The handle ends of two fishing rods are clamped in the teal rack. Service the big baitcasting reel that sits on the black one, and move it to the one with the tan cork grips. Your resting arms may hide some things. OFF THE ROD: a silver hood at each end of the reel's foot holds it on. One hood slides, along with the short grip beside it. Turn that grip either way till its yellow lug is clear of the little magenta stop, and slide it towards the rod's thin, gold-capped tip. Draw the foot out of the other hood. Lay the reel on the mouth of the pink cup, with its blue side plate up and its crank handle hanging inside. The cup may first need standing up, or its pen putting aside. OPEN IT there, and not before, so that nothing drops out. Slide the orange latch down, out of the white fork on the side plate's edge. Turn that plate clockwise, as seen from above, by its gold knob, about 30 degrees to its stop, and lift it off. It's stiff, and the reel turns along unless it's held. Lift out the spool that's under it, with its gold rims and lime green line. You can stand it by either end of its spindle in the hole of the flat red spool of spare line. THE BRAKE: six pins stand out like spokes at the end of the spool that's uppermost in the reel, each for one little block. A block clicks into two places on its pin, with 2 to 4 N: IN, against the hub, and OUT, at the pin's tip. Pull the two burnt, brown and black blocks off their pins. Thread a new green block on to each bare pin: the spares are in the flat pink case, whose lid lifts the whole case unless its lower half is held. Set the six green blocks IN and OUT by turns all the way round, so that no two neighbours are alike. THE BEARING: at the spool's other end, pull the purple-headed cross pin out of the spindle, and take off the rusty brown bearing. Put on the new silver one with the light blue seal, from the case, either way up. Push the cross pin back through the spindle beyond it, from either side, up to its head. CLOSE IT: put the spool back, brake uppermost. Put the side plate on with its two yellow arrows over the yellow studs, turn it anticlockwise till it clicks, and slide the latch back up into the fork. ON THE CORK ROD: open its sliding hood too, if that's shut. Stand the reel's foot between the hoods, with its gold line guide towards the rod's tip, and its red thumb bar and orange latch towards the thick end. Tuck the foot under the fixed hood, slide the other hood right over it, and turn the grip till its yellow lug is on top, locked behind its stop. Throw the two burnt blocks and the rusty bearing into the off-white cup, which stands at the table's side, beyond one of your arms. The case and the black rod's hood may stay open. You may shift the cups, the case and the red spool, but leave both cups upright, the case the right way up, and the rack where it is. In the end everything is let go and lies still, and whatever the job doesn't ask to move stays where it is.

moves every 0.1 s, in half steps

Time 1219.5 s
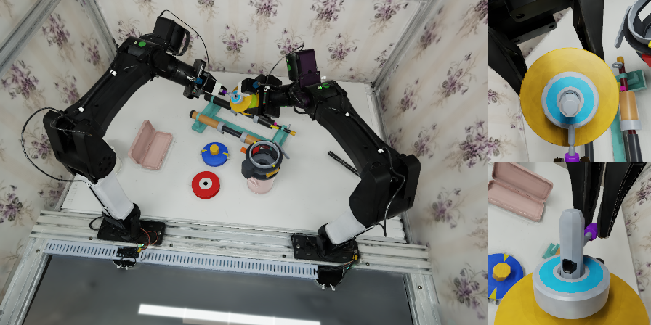C560 R502640381421551535507451587060 L487634383585553504463563432008

R500500500500500500504 L502500500
L504498498
R500500500500500500490 L506498495498498500500
L508496495
L508496495
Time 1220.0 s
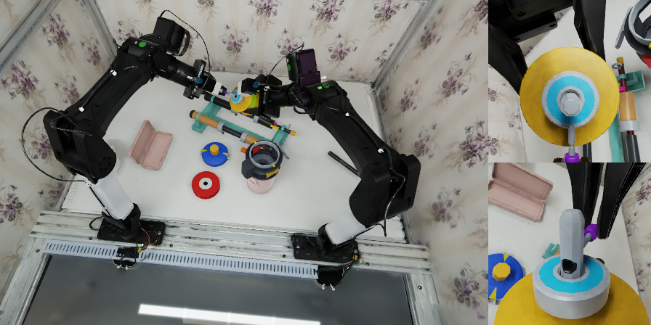C560 R502640381421551535507451587060 L487634383585553504464562430008

R500500500500500500504 L504496496
L504496496
R500502500500500500490 L504496496
L504494496
L502494496
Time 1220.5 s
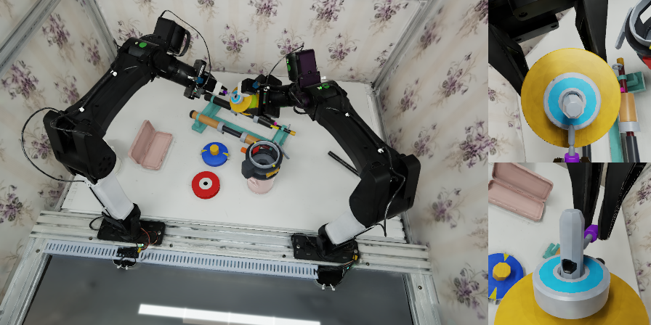C560 R502640381421551535507452587060 L487634383585553504464562430008

R500498500500500500504 L502494498
hold
R500498500500500500490
hold
R500498500500500500504
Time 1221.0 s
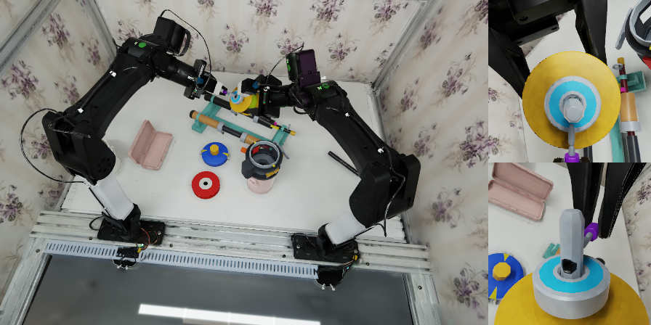C560 R502640381421551535507452587060 L487634383584553504464562431008

L502498500
R500498500500500500490 L504498498
L506498495
L508496495502502502500
R500498500500500500504 L505496493
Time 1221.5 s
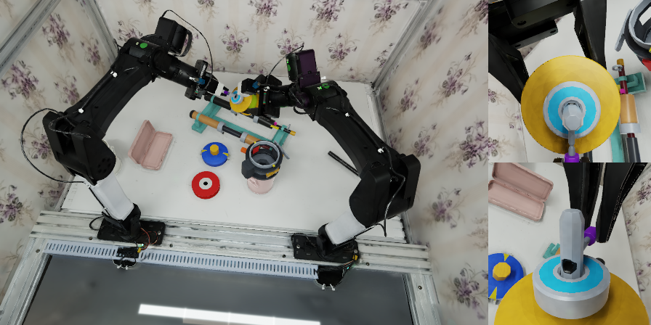C560 R502640381421551535507452587060 L488634382584554504463562431008

L505494493
R500498500500500500490 L504494496
L504492496
R500498500500500500504 L504490496
L504492496
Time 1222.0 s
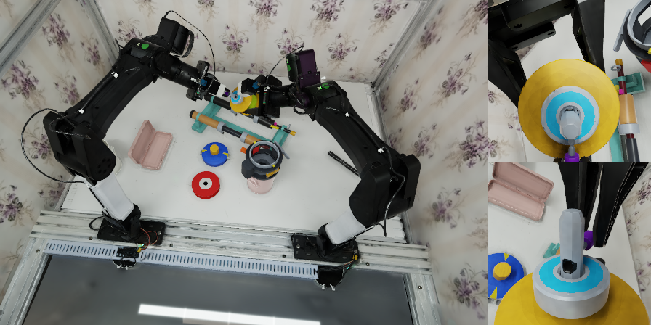C560 R502640381421551534507452587060 L489634382584555504463562431008

R500498500500500500490 L504490496
L502490496
L502490496
R500498502500500500504 L502490496
L502492496
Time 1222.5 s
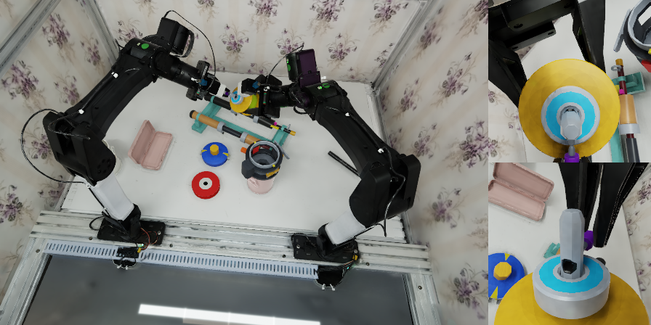C560 R502640381421551534507452587060 L489634382584555504463562431008

R498498502500500500490 L502492496
R498500500 L502494496
L502496498
R500504502500500500504
hold
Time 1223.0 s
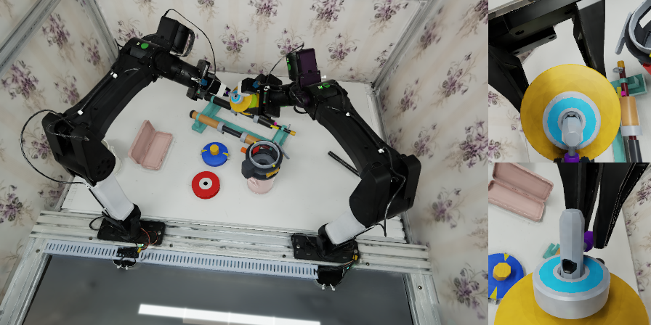C560 R502639381421551535507451587060 L489633381584554504463563432008

R500504502500500500490
hold
hold
R498504500500500500504
hold
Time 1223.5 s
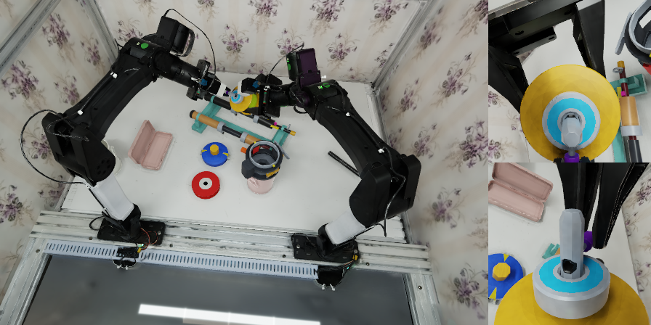C560 R502639381421551535507451587060 L489633381584554504463563432008

R500504500498500500490
R502504502
R500504500498500500504
R498504500
R498504500498500500490
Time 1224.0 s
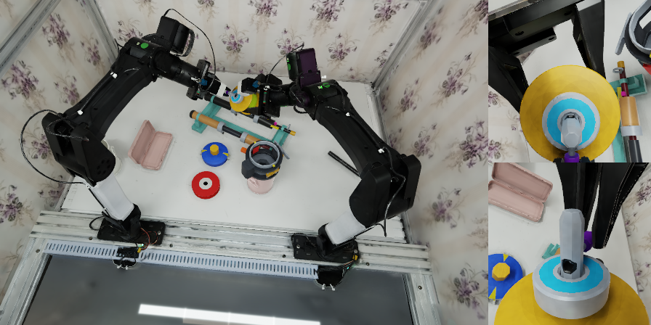C560 R502639381421551535507451587060 L489633381584554504463563432008

R500504500
R500504500
R500504500498500500504
R500504500
R500504500498500500490
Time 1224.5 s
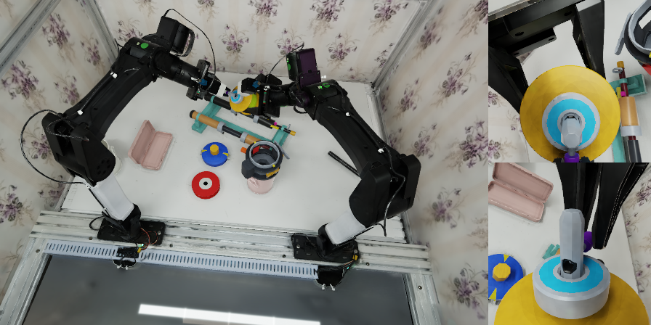C560 R501639381421551534507451587060 L489633381584554504463563432008

hold
R500502500500500500504
L506500495500502500508
R500502500500502500490 L509498491
L513496489
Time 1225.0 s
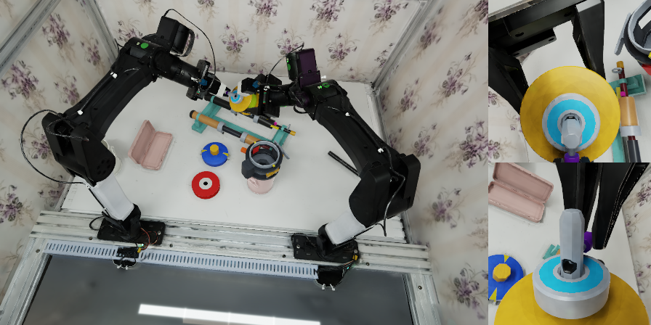C560 R501639381421550534507452587060 L490633381584554504463563432008

R502502500500502500504 L515494487
L519492484
R502500500500502498490 L517492486
L509492491
R502496502 L506492495
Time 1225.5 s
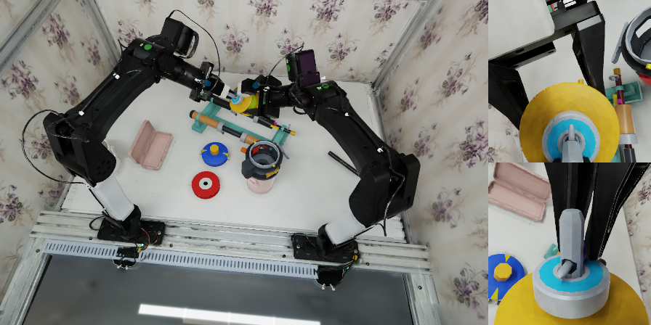C560 R501640381421551534507452588060 L492633379584555502462561430008

R502496502502500500504 L506492495506500499500
R502496502 L506490495506500499500
R502496500502500500490 L505490493506500499500
R500496500 L505490493506500499500
R500494500502500500504 L506490495506500499500
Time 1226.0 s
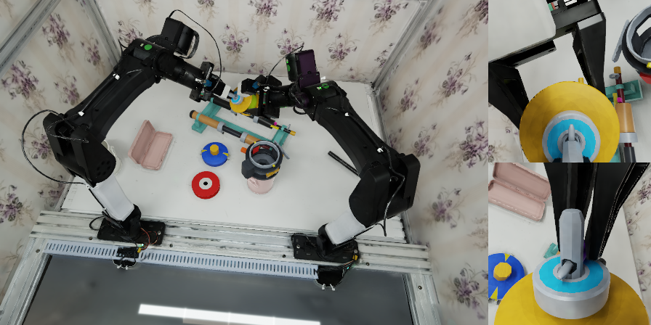C560 R501640381421551534507452588060 L492633379583555503462561430008

R500494500 L503492494506502497500
R500494500500500500490 L505492493
R500494500 L506492495
R500496500 L504492496
R500500500500500500504 L503496494
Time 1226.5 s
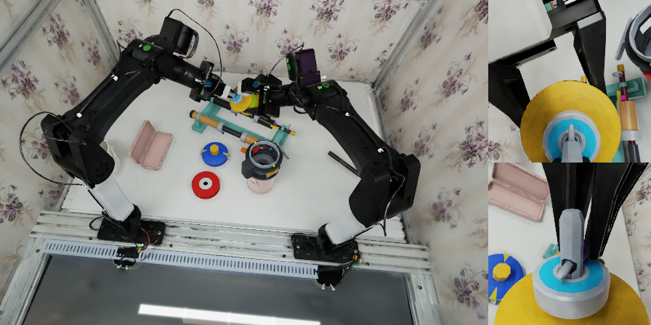C560 R501640381421551535507452587060 L492632379583555505463563432008

L503498494
R500502500500500500490 L503498494
L503498494
L503498494
R500500500500500500504 L503498494
